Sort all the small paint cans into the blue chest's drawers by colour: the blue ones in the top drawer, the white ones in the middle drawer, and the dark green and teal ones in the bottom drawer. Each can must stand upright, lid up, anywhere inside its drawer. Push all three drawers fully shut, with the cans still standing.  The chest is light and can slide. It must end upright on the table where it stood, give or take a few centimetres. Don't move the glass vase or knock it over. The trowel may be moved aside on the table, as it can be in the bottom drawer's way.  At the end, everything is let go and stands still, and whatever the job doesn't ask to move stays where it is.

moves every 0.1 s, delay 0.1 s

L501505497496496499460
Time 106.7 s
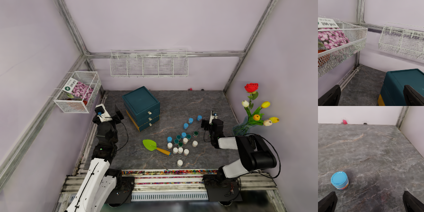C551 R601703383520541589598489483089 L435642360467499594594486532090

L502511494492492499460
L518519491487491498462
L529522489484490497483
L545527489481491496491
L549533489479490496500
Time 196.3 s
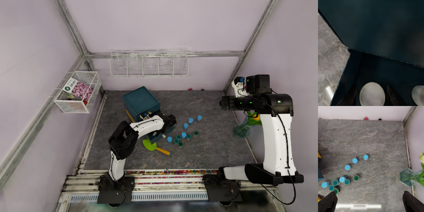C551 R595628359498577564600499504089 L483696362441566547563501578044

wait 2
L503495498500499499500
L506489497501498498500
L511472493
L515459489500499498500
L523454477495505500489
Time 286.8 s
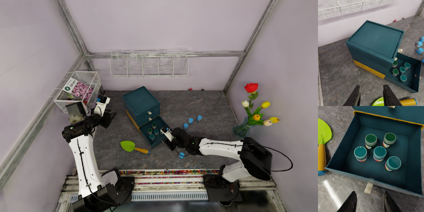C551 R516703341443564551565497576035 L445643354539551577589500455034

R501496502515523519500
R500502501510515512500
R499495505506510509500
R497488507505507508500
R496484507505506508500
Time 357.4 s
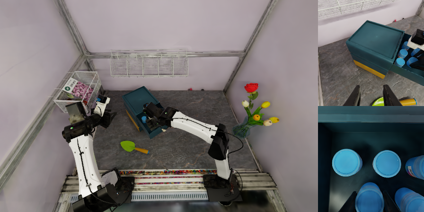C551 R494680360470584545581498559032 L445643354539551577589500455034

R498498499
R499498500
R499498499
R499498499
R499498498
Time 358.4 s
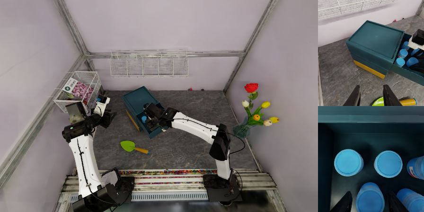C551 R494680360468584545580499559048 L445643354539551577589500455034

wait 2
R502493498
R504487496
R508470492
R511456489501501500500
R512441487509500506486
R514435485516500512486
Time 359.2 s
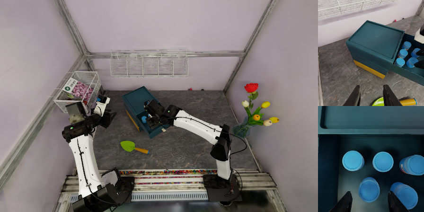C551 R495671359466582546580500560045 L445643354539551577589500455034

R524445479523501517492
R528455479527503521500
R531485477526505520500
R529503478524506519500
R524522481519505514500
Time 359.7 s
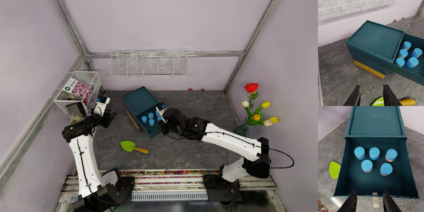C551 R509656345451561562579501561035 L445643354539551577589500455034

R520530485514504510500
R512526493510504507500
R508523496506503503500
R501511501505503503500
R499504503504502502500
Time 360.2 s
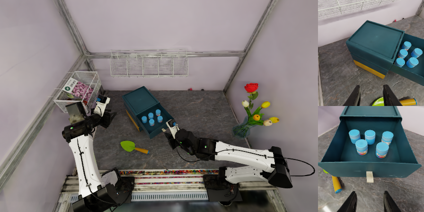C551 R518669338448551569580499561035 L445643354539551577589500455034

R498500504503502502500
R499500503502502501500
R499502503
R500503503
R500503502
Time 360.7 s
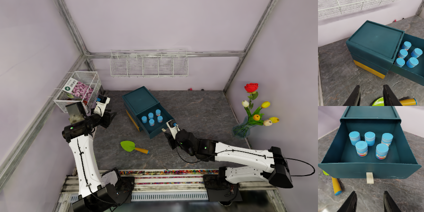C551 R518668338448548570580500560035 L445643354539551577589500455034

R499504501
R499505500
R499504500
R499505500
R499503500
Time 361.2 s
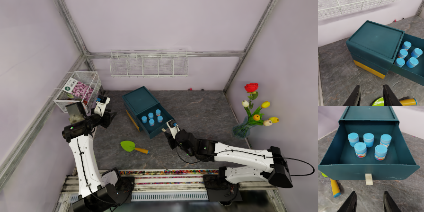C551 R518668339448547572581499559035 L445643354539551577589500455034

R500502500
hold
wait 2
R495502503501499502500
R490504506501499504500
R485513512501499503500
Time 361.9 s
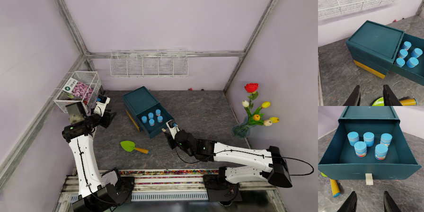C551 R517669339448547572581499559035 L445643354539551577589500455034

R482519516501498502500
R480517522
R479512526500497501500
R474502531500497502500
R469492537500497503500
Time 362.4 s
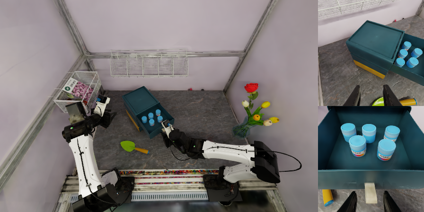C551 R512680346450550571581497559035 L445643354539551577589500455034

R464484542501497504500
R462483546502497505500
R463483547502497505500
R463483547502498505500
R466483545502498505500
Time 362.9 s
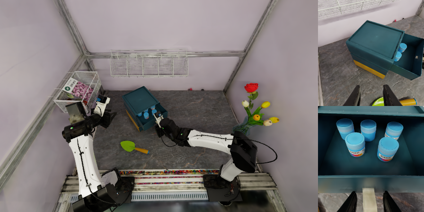C551 R501681362451552570581497559035 L445643354539551577589500455034

R469484542502498504500
R476486533502498504500
R481488527502499503500
R486489521501499503500
R487489519501499503500
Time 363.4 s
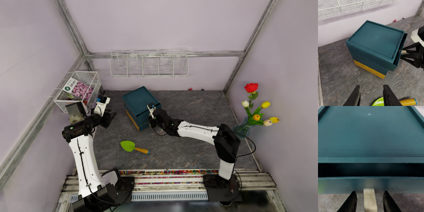C551 R491680375450550571581498558035 L445643354539551577589500455034

R491490514501499503500
R494491510
R497492507
R497492507
R497492506
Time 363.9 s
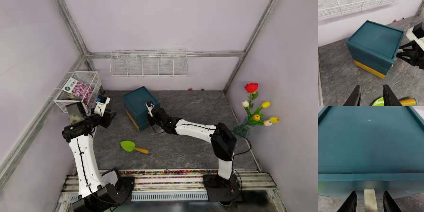C551 R489679377450549571581498558035 L445643354539551577589500455034

R497492506
R497493505
R497493505
R498493506502500502500
R498493506503500502500
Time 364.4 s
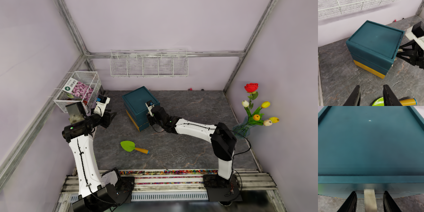C551 R489679377450551570581498559035 L445643354539551577589500455034

R501490502503500502500
R504488498503501503500
R510477491503501503536
R515466483502501503536
R518457479502501502520
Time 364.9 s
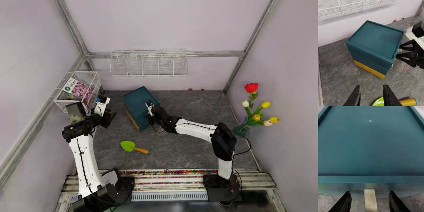C551 R489678377449550570581499559060 L445643354539551577589500455034

R519454476
R517467479
R511479482499500498500
R508490486498500497500
R507495488498500497500
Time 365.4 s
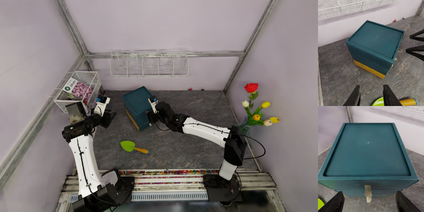C551 R493664374448546572581500559070 L445643354539551577589500455034

R506495489
R505493490
R505492490
R505492490
R504492492
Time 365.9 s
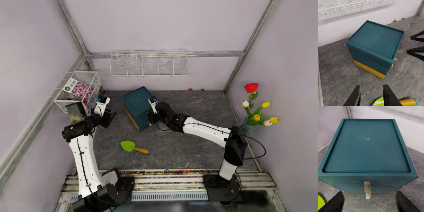C551 R494664372449549571580499559070 L445643354539551577589500455034

R503494494
R503500498
R502505500
R501506500
R500505500
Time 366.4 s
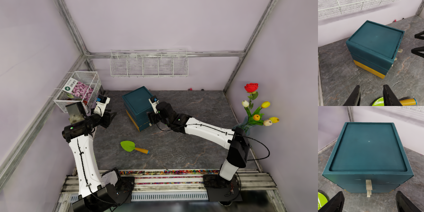C551 R494661371448548571581499559070 L445643354539551577589500455034

R500505500
R500504500
R500504500
R500505500
R500504500
R500503500
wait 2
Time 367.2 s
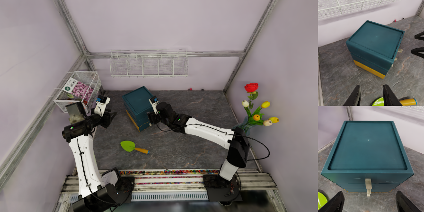C551 R495662371449548571581499559070 L445643354539551577589500455034

hold
hold
hold
hold
hold
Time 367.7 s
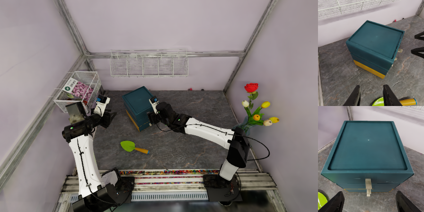C551 R495662371449548571581499559070 L445643354539551577589500455034

hold
hold
hold
hold
hold
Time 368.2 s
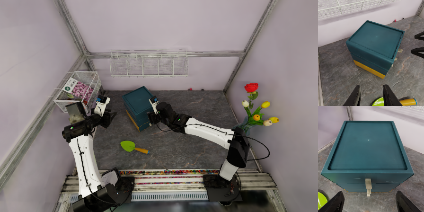C551 R495662371449548571581499559070 L445643354539551577589500455034

done
